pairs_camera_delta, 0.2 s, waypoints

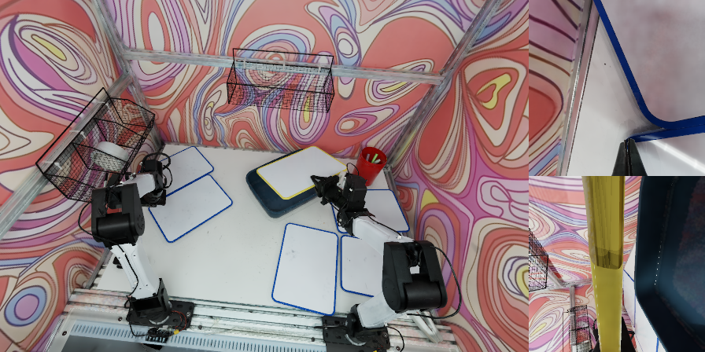R 182 10 883, -52 -49 70, 9 78 62, 6. L -470 115 991, -48 42 77, 87 10 48, 0. Camera 881, 3 -63 -78

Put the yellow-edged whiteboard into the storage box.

R: position x=+1 y=+1 z=-3 rotation rx=+0.4 ry=+0.2 rz=+0.0 grip=-6 | L: position x=-12 y=-7 z=-5 rotation rx=+0.9 ry=-3.9 rz=+1.3
